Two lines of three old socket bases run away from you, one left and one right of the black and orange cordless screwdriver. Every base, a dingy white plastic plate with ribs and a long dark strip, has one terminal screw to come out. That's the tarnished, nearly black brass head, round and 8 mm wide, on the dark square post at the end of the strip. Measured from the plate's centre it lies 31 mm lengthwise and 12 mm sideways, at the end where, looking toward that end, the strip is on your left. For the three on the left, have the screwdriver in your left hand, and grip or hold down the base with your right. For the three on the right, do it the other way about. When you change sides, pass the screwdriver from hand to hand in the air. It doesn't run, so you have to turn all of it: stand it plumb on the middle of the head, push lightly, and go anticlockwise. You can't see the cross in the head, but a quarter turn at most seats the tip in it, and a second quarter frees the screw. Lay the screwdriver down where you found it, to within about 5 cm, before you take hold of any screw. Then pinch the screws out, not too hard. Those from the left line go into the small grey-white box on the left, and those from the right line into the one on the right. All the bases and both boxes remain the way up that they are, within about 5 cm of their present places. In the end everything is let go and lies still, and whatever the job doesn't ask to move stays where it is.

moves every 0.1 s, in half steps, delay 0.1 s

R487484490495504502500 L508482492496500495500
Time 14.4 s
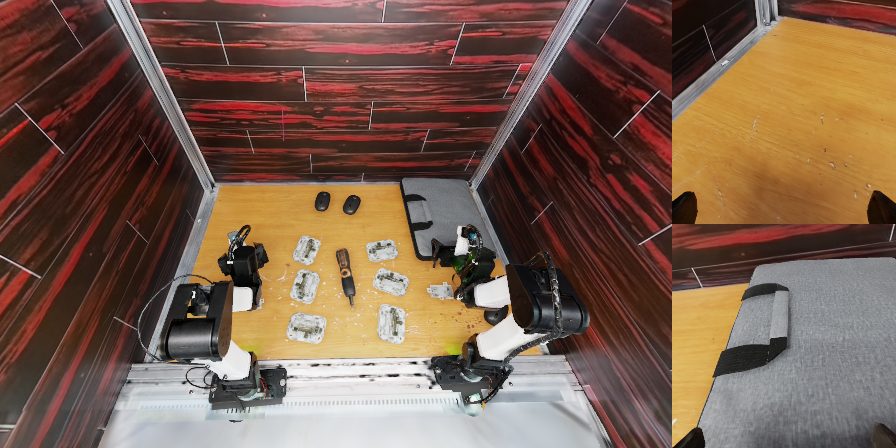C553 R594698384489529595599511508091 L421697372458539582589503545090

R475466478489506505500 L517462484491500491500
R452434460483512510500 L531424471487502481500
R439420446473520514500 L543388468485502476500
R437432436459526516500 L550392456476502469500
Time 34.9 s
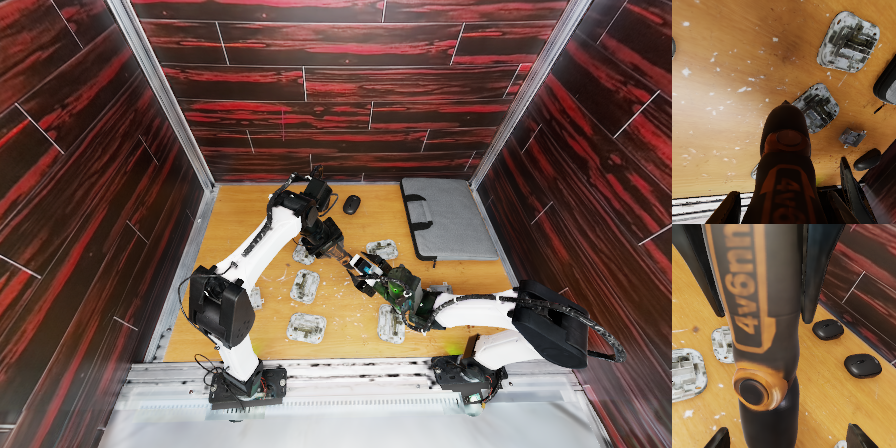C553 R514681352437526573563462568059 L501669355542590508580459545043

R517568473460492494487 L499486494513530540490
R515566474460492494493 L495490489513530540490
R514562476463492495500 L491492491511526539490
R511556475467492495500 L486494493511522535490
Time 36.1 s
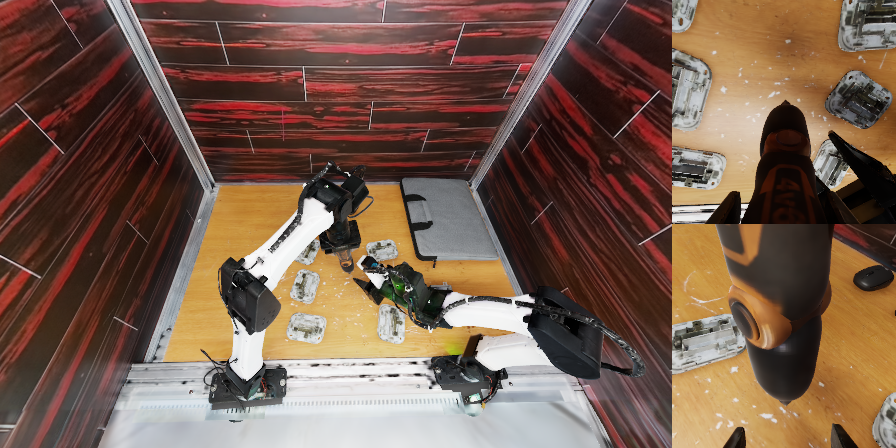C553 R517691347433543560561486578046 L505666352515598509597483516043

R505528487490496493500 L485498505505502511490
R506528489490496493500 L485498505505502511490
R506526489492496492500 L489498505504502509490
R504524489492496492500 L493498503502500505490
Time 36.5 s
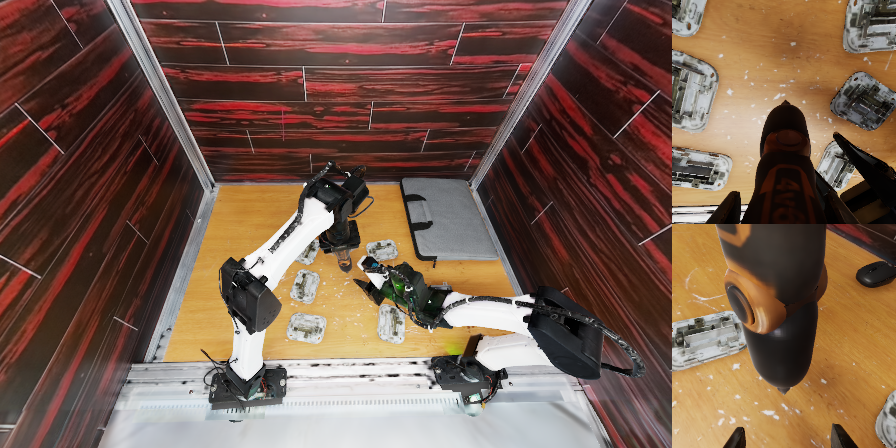C553 R517692346433545559560487579046 L504666353512599510598487514043

R504518494495498493500
R503512497
R502508499
R500504500
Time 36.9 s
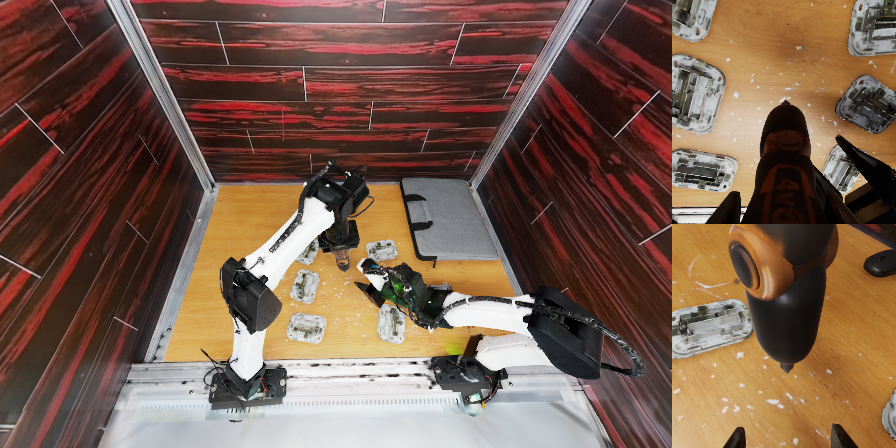C553 R518694345433548557559487580046 L503665353510599511598488514043

hold
hold
R492506492498496501500 L491500489500508500490
R486508482497494499500 L481502478499514503490
R472514466496488500500 L464504457498528505490
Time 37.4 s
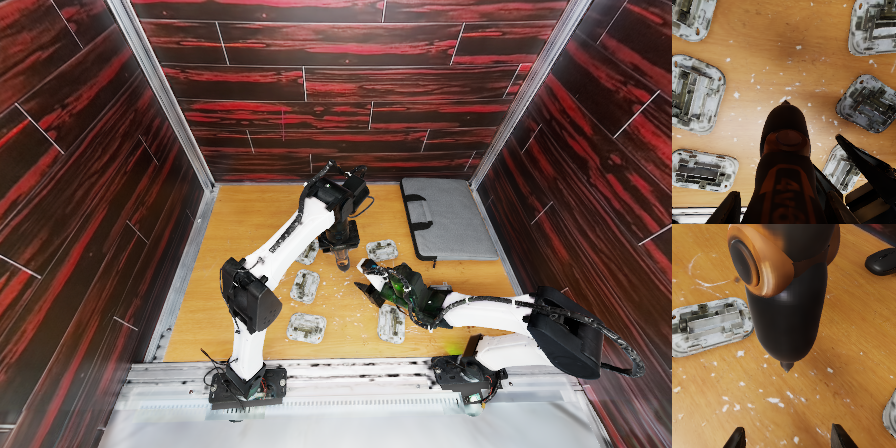C553 R517695345434549557559487580046 L503667352510599509599489512043

R462516453494484501500 L447496438500538504490
R454518446493482499500 L435480428503546501490
R452514445494482501500 L435472426505548498490
R450510446493482503500 L435478428504550498490
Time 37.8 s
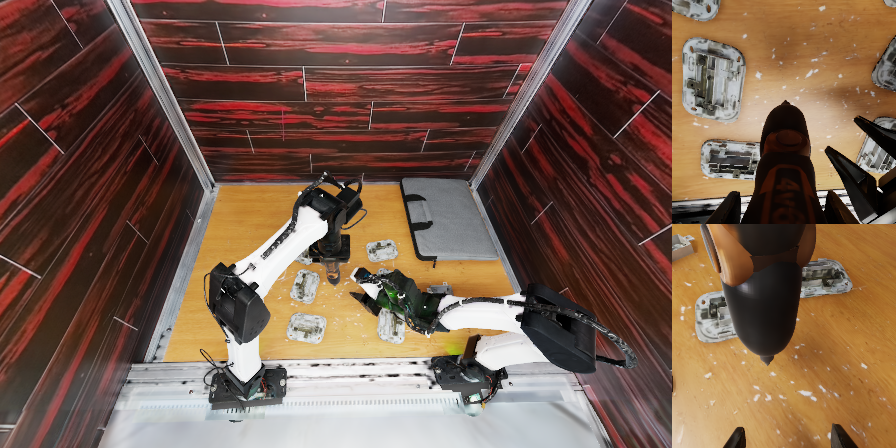C553 R512699336430553548550489586046 L495668342507600505600494492043

R447506449493482505500 L438490429501550502490
R443500451494482507500 L436498430499550503490
R439494450495482509500 L434500429497550503490
R434488450496480511500 L430500426497550503490
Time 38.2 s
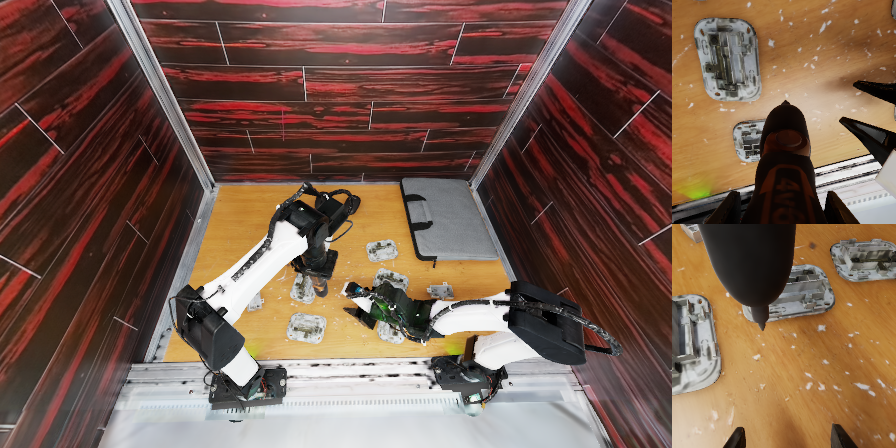C553 R507705327428558538541492591046 L487667331506600504595495468043

R434488450496482511500 L431500423497552503490
R438494453495482509500 L430502421496552506490
R441498456495484509500 L434504424494550507490
R454494470496488511500 L449504444494536507490
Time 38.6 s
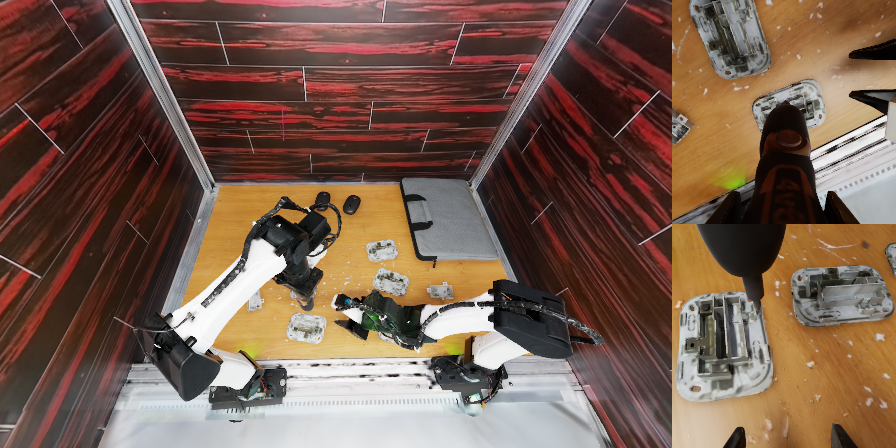C553 R500708319425560528532495595046 L478667321505600502584497445043

R456498476496490511500 L456506456493528505490
R458502479499490512500 L464508463495522504490
R457504477498490510500 L468510466495518504490
R462502479499490512500 L475506474497546503490
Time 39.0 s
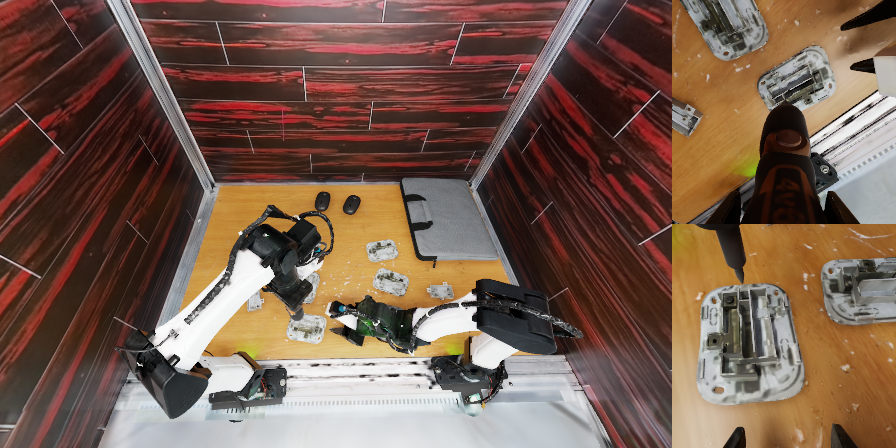C553 R497713315425561523528498596046 L473667316504600501576498435043

R463494486499492513500 L482504479498568501490
R465490489501494513500 L485506485498576501490
R470486491500496511500 L486508484498594501490
R473480492500496511500 L487506486498612501490
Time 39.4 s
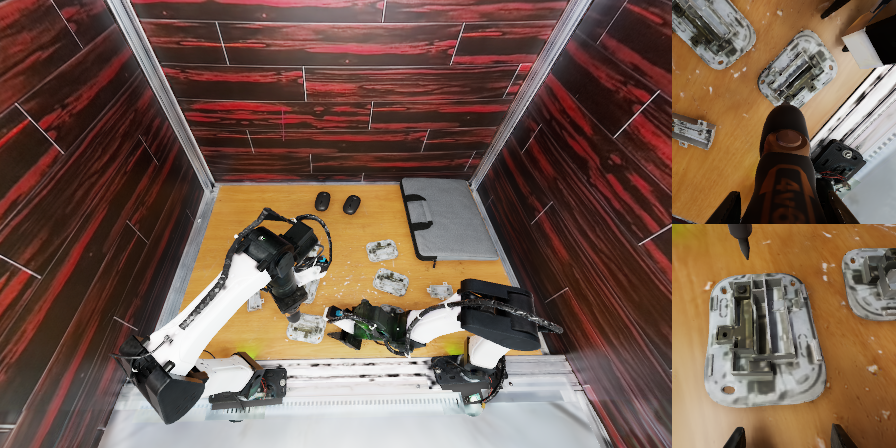C553 R496716313424561521525499597046 L472667315503600501550499413043

R474476496500498511500 L489506485500628500490
R475478498502498510500 L489506485499636498490
R477480497502498510500 L491506484499640498490
R477480497502498510500 L491506484498642496490
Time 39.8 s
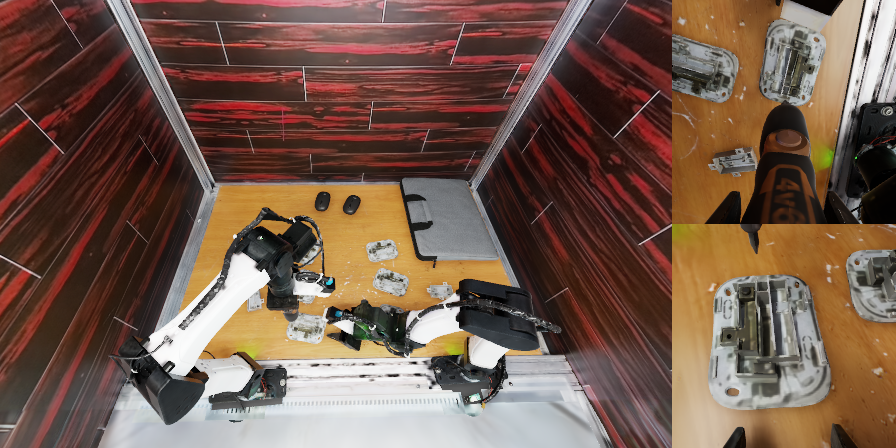C553 R495715313423560520525499597046 L471667315502600500489500401043

R481484497501498508500 L493506484497644497490
R488490499 L495506483497644497490
R496496500 L497512479494604496490
L497518479494566496490
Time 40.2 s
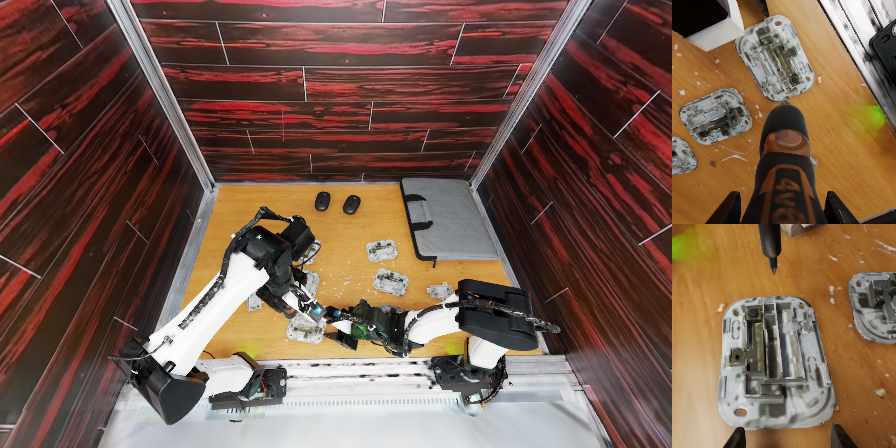C553 R492713313420557520524500597046 L470667315501600500430501429043

L497524479492534497490
L500526480494518496490
L501520482494508496490
L501512482496504495490
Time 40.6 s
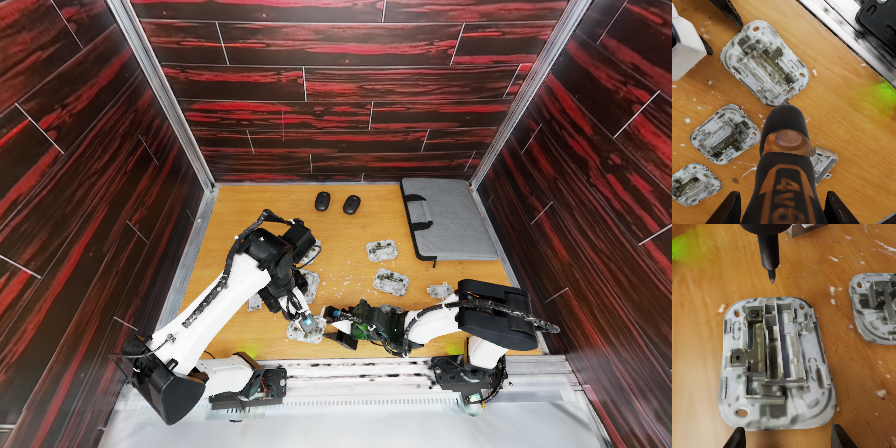C553 R492713313420557520524500597046 L470670315500600499421499439043

L499506483496502495490
L498506481494500496490
L496506482494500496490
L496506480494500496490
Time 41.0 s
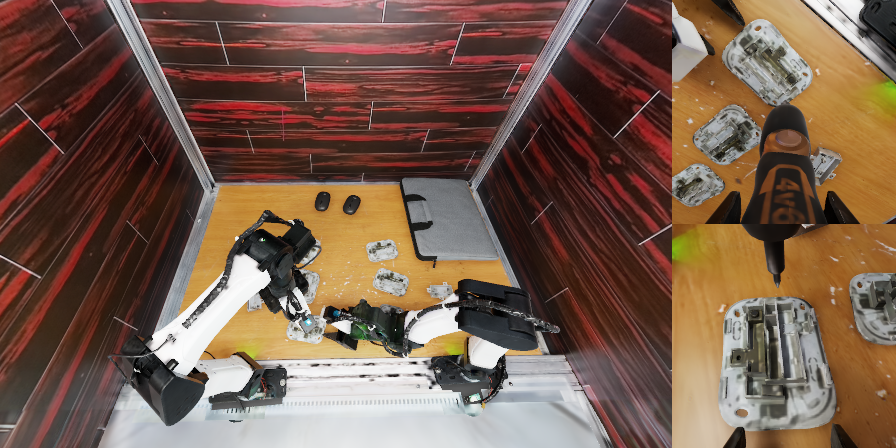C553 R492713313420557520524500597046 L470670315500600499421500439043

L498504481494500496490
L501502487
L500502491
L499502494
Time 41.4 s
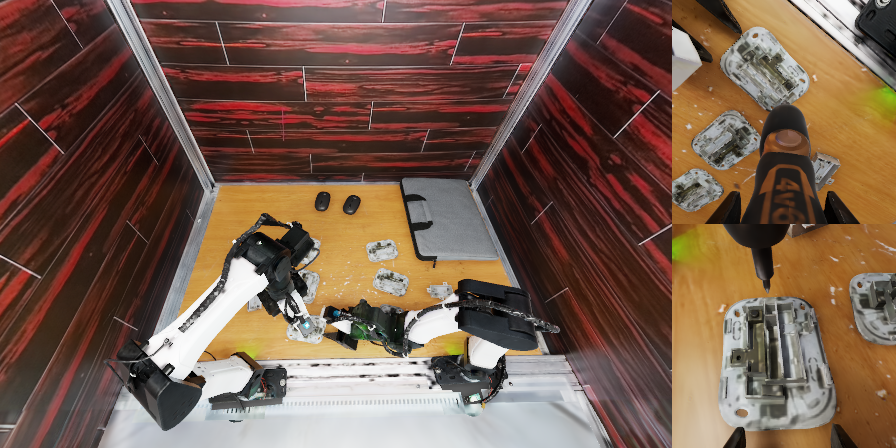C553 R492713313420557520524500597046 L470670313502600498420501440043

L498502496
hold
hold
hold
